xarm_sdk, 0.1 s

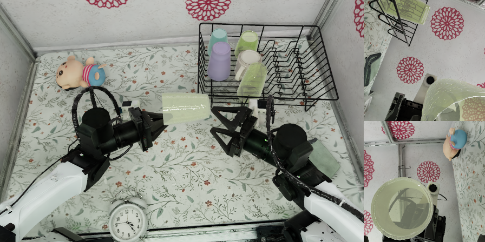R 262 -98 245, 62 78 -8, -8 -4 -100, 93. L 291 25 228, 39 -91 -15, 36 1 93, 6. Camera -40 -3 835, 47 -1 -88, -7 -100 -2
right.set_servo_cartesian([262.4, -98.0, 245.2, -94.5, 2.2, -38.4])
right.set_gripper_position(842)
left.set_servo_cartesian([291.0, 25.4, 228.2, 98.9, 19.4, 26.3])
left.set_gripper_position(58)

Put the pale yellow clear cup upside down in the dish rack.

right.set_servo_cartesian([283.3, -80.0, 265.5, -90.7, 0.6, -38.4])
right.set_gripper_position(846)
left.set_servo_cartesian([291.6, 25.9, 228.6, 99.1, 19.4, 26.7])
left.set_gripper_position(0)
